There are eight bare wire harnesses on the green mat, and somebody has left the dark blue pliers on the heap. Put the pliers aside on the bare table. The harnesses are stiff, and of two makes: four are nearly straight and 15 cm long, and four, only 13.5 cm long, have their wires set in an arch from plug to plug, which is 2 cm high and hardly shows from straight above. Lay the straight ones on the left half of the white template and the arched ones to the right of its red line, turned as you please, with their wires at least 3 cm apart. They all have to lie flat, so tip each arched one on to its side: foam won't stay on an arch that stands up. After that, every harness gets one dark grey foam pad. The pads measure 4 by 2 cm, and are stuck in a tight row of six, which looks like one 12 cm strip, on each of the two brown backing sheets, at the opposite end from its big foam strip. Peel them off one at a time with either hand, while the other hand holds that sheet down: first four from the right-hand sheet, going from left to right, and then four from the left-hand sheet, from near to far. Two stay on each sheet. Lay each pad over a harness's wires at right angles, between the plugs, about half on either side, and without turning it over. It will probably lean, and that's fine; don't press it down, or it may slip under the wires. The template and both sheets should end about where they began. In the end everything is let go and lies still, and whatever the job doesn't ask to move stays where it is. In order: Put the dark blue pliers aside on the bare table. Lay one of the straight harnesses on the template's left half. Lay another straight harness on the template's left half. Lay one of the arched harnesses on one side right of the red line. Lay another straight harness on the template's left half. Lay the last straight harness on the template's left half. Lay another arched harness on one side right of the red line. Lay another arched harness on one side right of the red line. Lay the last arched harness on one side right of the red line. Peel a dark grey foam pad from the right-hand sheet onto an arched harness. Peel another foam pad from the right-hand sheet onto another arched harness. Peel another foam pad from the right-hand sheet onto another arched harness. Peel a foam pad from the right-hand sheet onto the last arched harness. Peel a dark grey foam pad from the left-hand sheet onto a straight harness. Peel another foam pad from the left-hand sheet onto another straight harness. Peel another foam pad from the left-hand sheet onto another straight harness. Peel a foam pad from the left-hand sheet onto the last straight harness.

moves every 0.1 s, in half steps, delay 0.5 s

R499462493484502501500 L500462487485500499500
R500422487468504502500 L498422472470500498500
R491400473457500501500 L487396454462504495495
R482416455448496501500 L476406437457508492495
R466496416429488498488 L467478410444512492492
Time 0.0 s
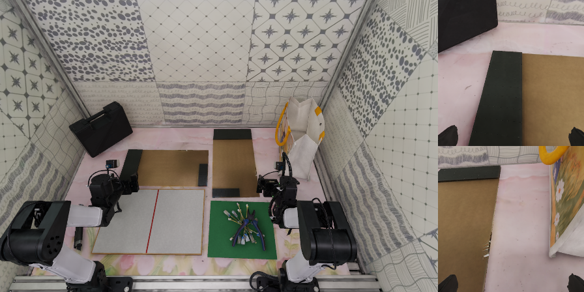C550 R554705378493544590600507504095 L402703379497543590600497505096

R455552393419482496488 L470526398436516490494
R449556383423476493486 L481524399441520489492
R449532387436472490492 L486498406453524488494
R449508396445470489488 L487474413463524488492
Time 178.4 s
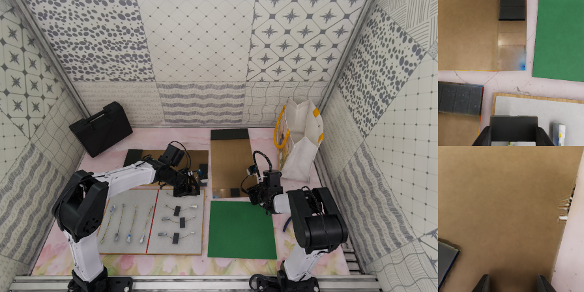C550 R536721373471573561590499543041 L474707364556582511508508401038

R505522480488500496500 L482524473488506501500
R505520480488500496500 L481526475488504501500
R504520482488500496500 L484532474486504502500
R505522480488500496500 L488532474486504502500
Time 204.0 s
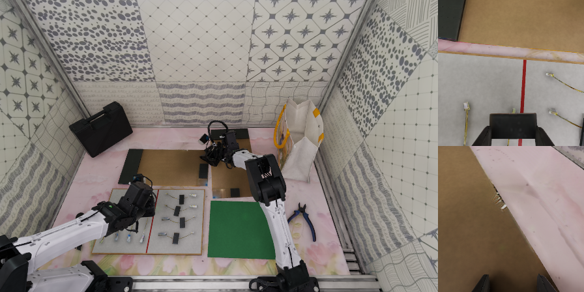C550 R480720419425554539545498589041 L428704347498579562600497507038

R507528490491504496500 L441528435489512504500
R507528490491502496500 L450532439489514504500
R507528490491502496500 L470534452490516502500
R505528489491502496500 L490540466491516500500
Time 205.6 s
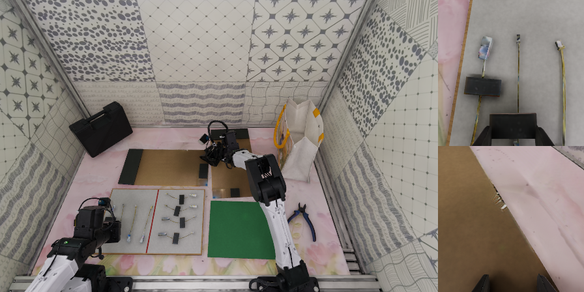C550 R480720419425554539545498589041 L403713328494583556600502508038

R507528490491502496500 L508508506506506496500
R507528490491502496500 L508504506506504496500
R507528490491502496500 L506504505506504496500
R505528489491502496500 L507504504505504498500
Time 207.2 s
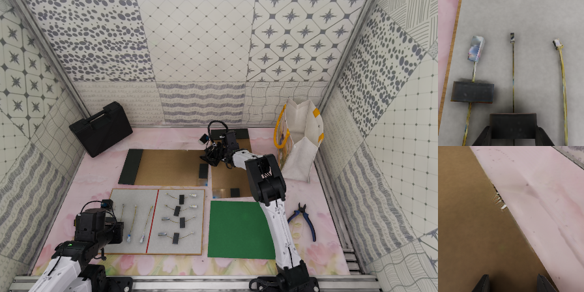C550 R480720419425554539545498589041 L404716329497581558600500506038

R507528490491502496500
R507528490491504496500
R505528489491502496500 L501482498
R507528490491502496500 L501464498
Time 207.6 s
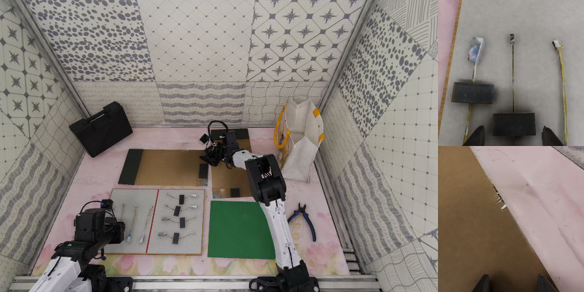C550 R480720419425554539545498589041 L404716329497581559600500505050

R507528490491504496500 L512436508
R507528490491502496500 L525412521
R507528490491502496500 L546432534
R507528490491502496500 L553468537498496499500
R507528490491502496500 L554498540496490500500
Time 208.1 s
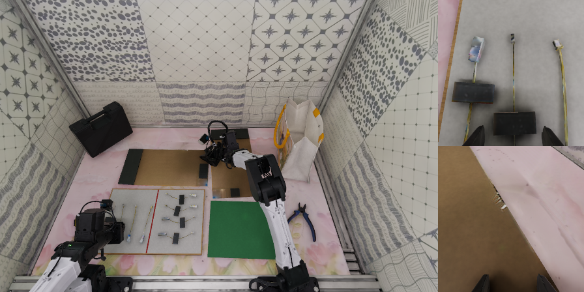C550 R480720419425554539545498589041 L404715329497581558600500505050

R507528490491502496500 L554494554503486499500
R507528490491504496500 L558476571513486497500
R507528490491504496500 L563468580519486494500
R507528490491502496500 L566472579517486493500
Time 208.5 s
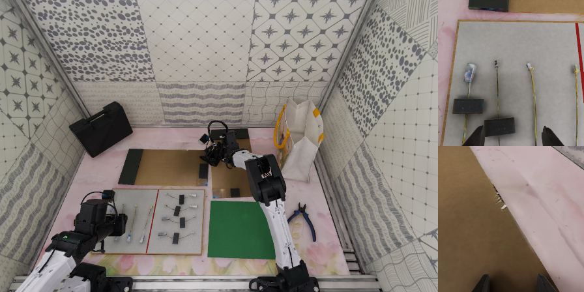C550 R480720419425554539545498589041 L412705333501581559600499499050

R507528490491502496500 L568472579517488493500
R505528489491502496500 L571476578514490494505
R507528490491502496500 L571478573514490494505
R507528490491504496500 L572480571513492495500
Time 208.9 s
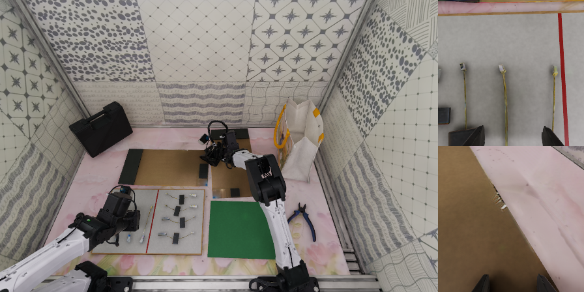C550 R480720419425554539545498589041 L421709339499584554600502499050

R507528490491504496500 L573482570512492495500
R507528490491504496500 L573484570512492495500
R507528490491504496500 L571486569511492496500
R507528490491502496500 L573488565511494496500
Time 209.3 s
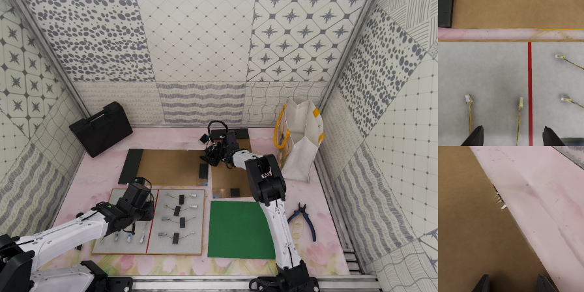C550 R480720419425554539545498589041 L431709347500583556600500500053

R507528490491502496500 L571490564508494497500
R507528490491504496500 L572492562508494497500
R507528490491504496500 L572494562508494497500
R507528490491502496500 L572496558507496499505
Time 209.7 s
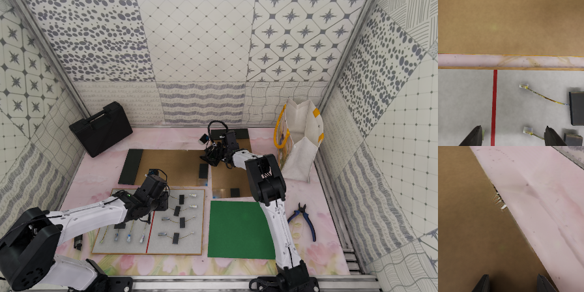C550 R480720419425554539545498589041 L444708357501582558600498500054

R507528490491502496500 L572496558505496498505
R507528490491504496500 L572498558504496500500
R507528490491504496500 L569500554504496500500
R507528490491502496500 L567506549
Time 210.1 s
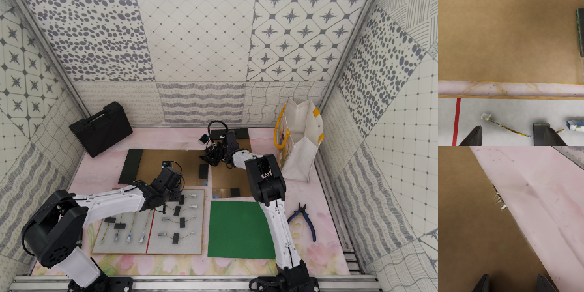C550 R480720419425554539545498589041 L455708367503580559600496500054

R507528490491502496500 L566510546500496504500
R507528490491502496500 L565516545499496506500
R507528490491504496500 L556522539499496506500
R507528490491504496500 L539524526496496507500
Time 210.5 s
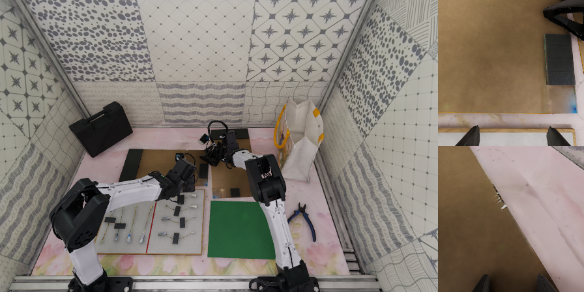C550 R480720419425554539545498589041 L467708377506578562600493499058

R507528490491504496500 L521536512496494509500
R507528490491502496500 L509542504493494510500
R508528488491502496500 L504540500495496511500
R505528489491502496500 L505540498495496511500
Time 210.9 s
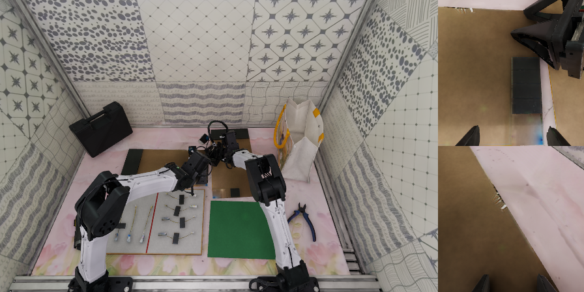C550 R480720419425554539545498589041 L479708386507577563600492498058

R507528490491502496500 L505532498496496509500
R507528490491504496500 L506526501496496507500
R507528490491502496500 L504524500498496508500
R507528490491504496500 L503526499498496508500
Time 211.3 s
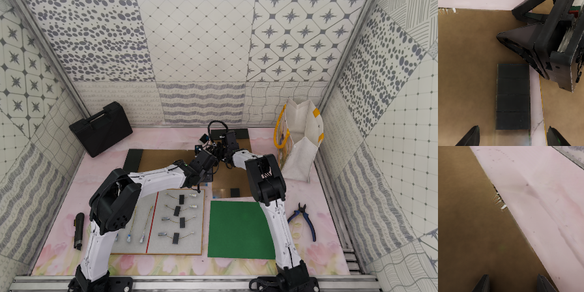C550 R480720419425554539545498589041 L481713388505579561600495499058

R507528490491504496500 L504524497498496508500
R507528490491504496500 L504524497498496508500
R507528490491502496500 L505524498499496506500
R507528490491504496500 L504520500499496506500
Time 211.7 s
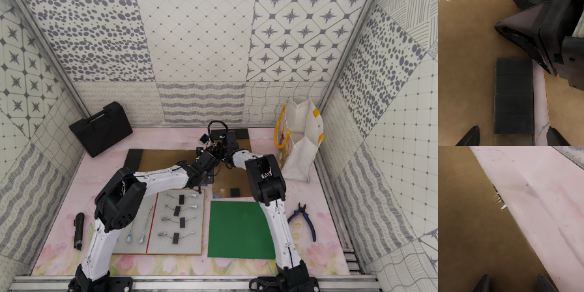C550 R480720419425554539545498589041 L482716388503580559600496499058

R507528490491504496500 L503516499499496506500
R507528490491504496500 L504512500500496504500
R507528490491502496500 L503508499
R507528490491502496500 L503508499
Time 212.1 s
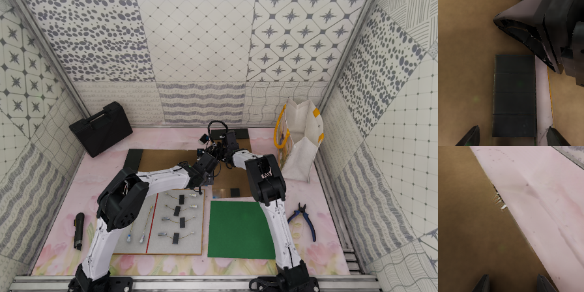C550 R480720419425554539545498589041 L482719388502581558600498499058

R507528490491504496500 L503508499
R507528490491502496500 L503508499
R507528490491502496500 L499508497
R507528490491502496500 L497506496
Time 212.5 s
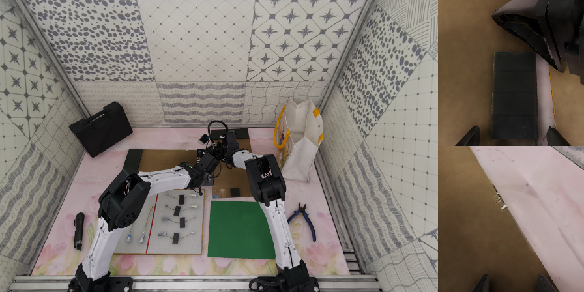C550 R480720419425554539545498589041 L481720388502581558600498499058

R507528490491502496500
R507528490491504496500
R507528490491504496500
R507528490491502496500
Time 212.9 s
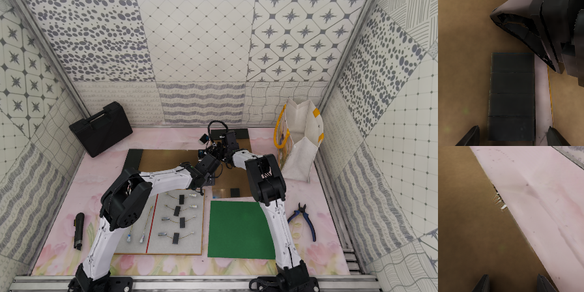C550 R480720419425554539545498589041 L482721388500581558600499500058

R507528490491502496500 L500500500500502500474
R507528490491502496500 L502500501500500500474
R507528490491504496500 L500500500500500500485
R507528490491502496500 L502500501500502500494
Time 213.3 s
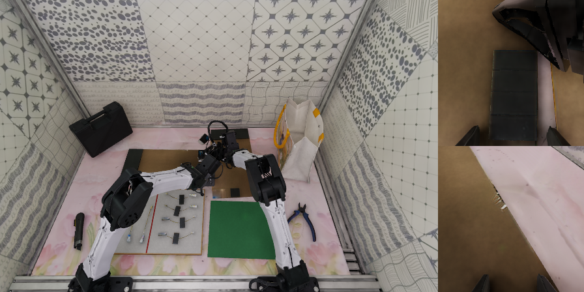C550 R480720419425554539545498589041 L482721387499581558600500501058

R505528489491502496500 L502500501500502500495
R505528489491504496500 L502500501500502500495
R508528488491504496500 L502488501501500498505
R507528490491504496500 L502478501502500496500
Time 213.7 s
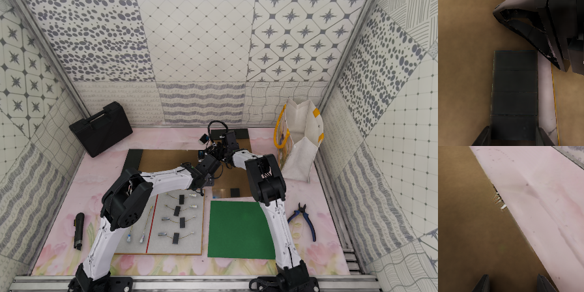C550 R480720419425554539545498589041 L482721387499581558600500501038

R508528488491504496500 L502466501504500496500
R508528488491504496500 L500454500505500494500
R508528488491504496500 L496420491510502489500
R508528488491504496500 L489386481515502483500
R508528488491504496500 L469386464514500485500
R508528488489504495500 L455406455513500487500
R508528488489504495500 L444446452508500493500
R508528488492504494500 L436474448
R508528488492504494500 L432482453502500496500
R508528488489504495500 L433476455
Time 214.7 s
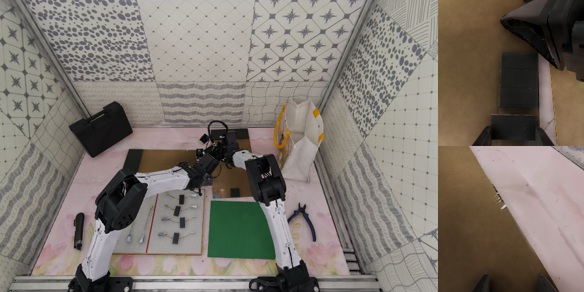C550 R480720419425554539545498589041 L479712385502579561600497501038

R508528488489504495500 L433470460505500494500
R508528488489504495500 L433470460505500494500
R508528488492504494500 L435474456504502496500
R508528488492504494500 L434480454
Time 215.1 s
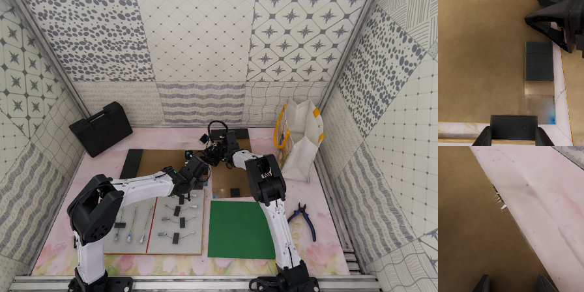C550 R480720419425554539545498589041 L470709375502579561600497501038

R508528488491504496500 L432484453502502496500
R508528488489504495500 L431484455
R508528488489504495500 L432486453501502498500
R508528488489504495500 L431488450
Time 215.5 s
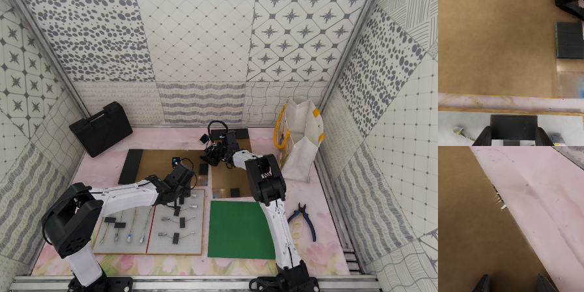C550 R480720419425554539545498589041 L458707367501580561600497502038

R508528488491504496500 L432492448
R508528488489504495500 L429496445497504501500
R508528488490504493500 L428500442
R508528488490504493500 L428502442496504503500
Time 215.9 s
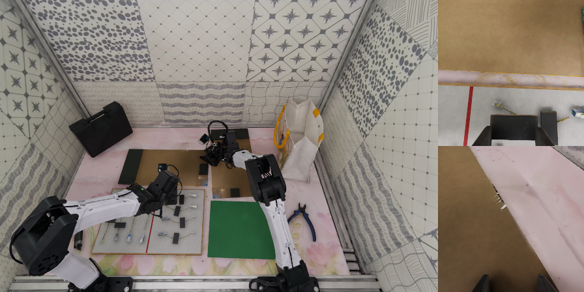C550 R480720419425554539545498589041 L447706359500580560600498503038

R508528488489504495500 L426506437496504504500
R508528488489504495500 L428508438494504504500
R508528488491504496500 L430516438494506504500
R508528488490504493500 L437522442494506504500
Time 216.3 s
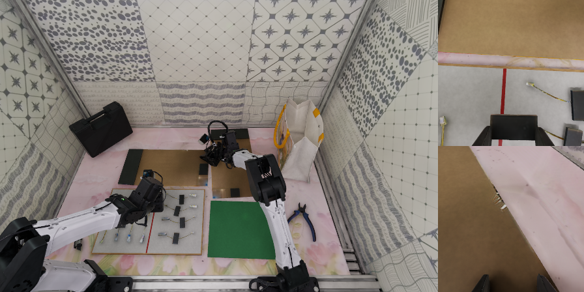C550 R480720419425554539545498589041 L436704351500579561600498503038

R508528488489504495500 L455524451494508504500
R508528488489504495500 L477530466494508504500
R508528488489504495500 L490534479495508502500
R508528488491504496500 L494540486496506500500
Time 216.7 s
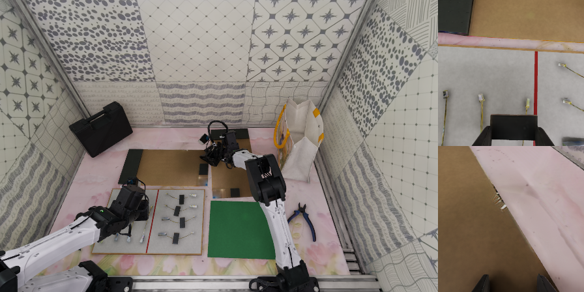C550 R480720419425554539545498589041 L424704343498579561600498505038

R508528488490504493500 L495536493
R508528488489504495500 L498524499
R508528488489504495500 L503516504504502496500
R508528488489504495500 L504510504506502496500
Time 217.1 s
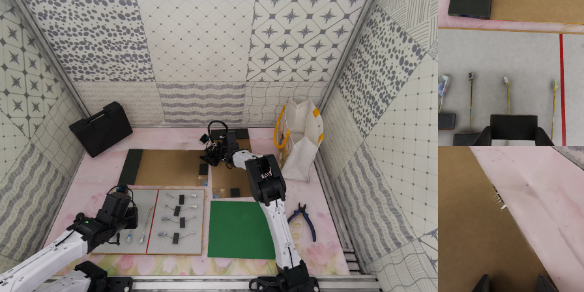C550 R480720419425554539545498589041 L418707338497581558600501503038

R508528488490504493500 L504512504504502496500
R508528488489504495500 L504514502504502496500
R508528488489504495500 L504514502504502496500
R508528488492504494500 L504514502504502496500
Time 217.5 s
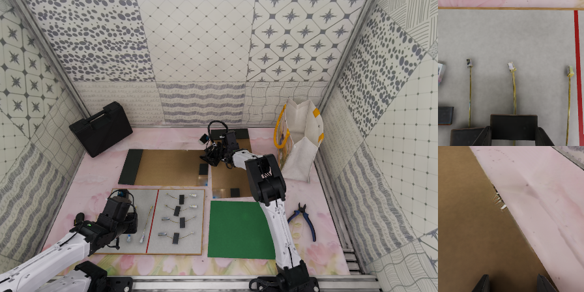C550 R480720419425554539545498589041 L416712336497583556600502503038

R508528488490504493500 L504514502504502496500
R508528488489504495500 L503512504504502496500
R508528488491504496500 L503508504504502496500
R508528488489504495500 L503504504504502496500
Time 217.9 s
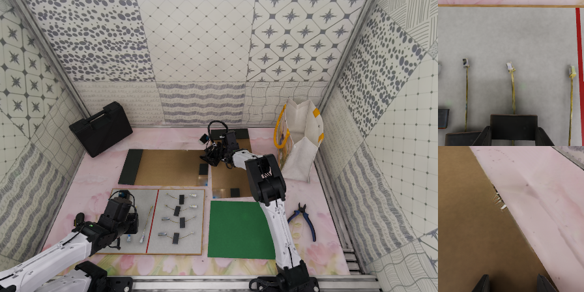C550 R480720419425554539545498589041 L417714336497583556600502503038

R508528488489504495500 L502502501504502496500
R508528488490504493500
R508528488490504493500
R508528488489504495500
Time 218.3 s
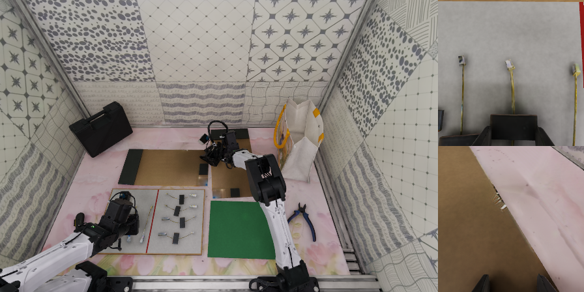C550 R480720419425554539545498589041 L417716336497583556600502503038

R508528488489504495500 L503496504
R508528488489504495500 L503496504
R508528488490504493500
R508528488490504493500
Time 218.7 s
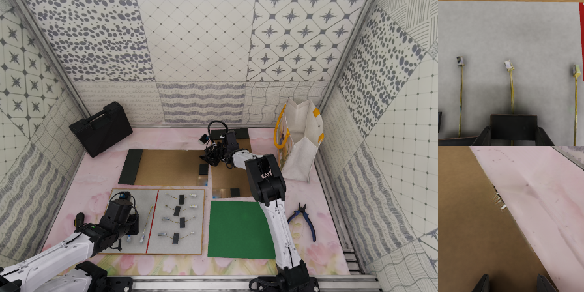C550 R480720419425554539545498589041 L417717336498583556600501502038

R508528488489504495500
R508528488489504495500
R508528488489504495500
R508528488489504495500 L500500500500500500514
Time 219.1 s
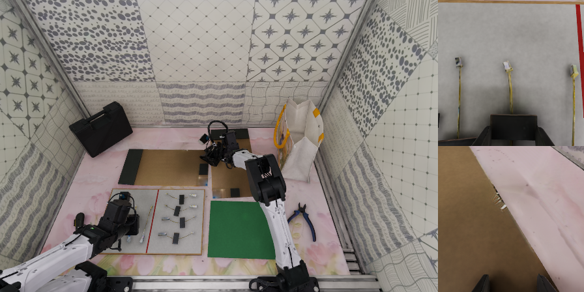C550 R480720419425554539545498589041 L417717337499582558600500502038

R508528488489504495500 L498500499499500502513
R508528488490504493500 L498500499499500502508
R508528488489504495500
R508528488489504495500
R508528488489504495500
R508528488489504495500 L500480500
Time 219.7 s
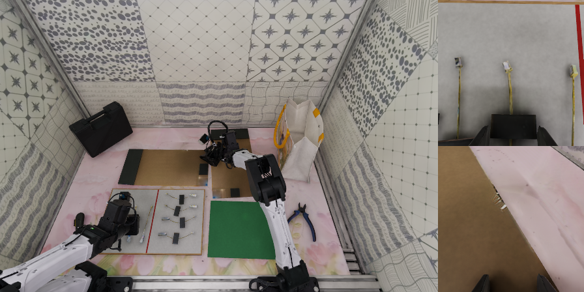C550 R480720419425554539545498589041 L417717337499582558600500502050

R508528488490504493500 L498462499
R508528488490504493500 L513434511
R508528488489504495500 L525414526503500499500
R508528488489504495500 L544438537
R508528488489504495500 L555470543
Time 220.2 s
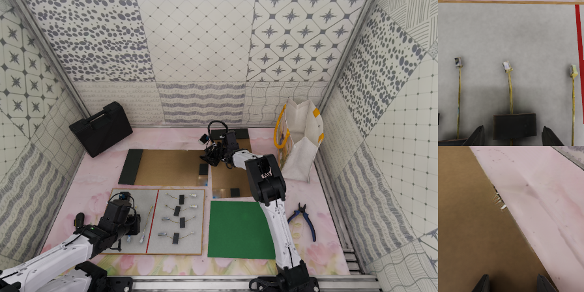C550 R480720419425554539545498589041 L417717336499582557600500502050

R508528488489504495500 L559500547496496500500
R508528488490504493500 L560506554500494500500
R508528488489504495500 L565490566509492496500
R508528488489504495500 L574478577513492491500
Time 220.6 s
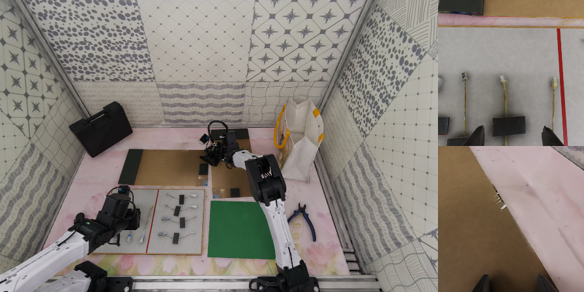C550 R480720419425554539545498589041 L421704341502579561600498500050

R508528488490504493500 L576478580513494491505
R508528488489504495500 L574484577513494491505
R508528488489504495500 L575488573511494492500
R508528488489504495500 L574490570510494494500
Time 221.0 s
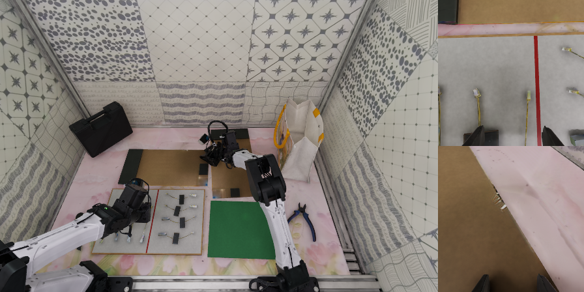C550 R480720419425554539545498589041 L430708346499584555600503498050

R508528488490504493500 L576490571510496494500
R508528488492504494500 L574490570510496494500
R508528488489504495500 L574492568507496495500
R508528488489504495500 L574494568507496495500
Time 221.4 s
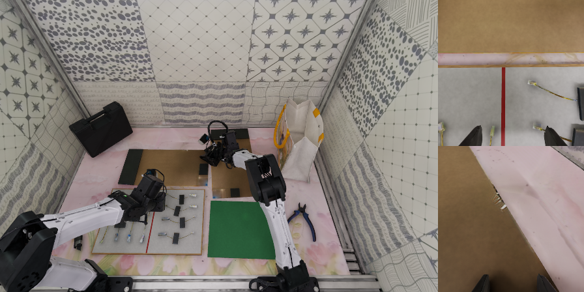C550 R480720419425554539545498589041 L441708356501582557600501498054

R508528488490504493500 L574496566506496496505
R508528488489504495500 L572502562504496496505
R508528488489504495500 L571504560
R508528488489504495500 L568508556
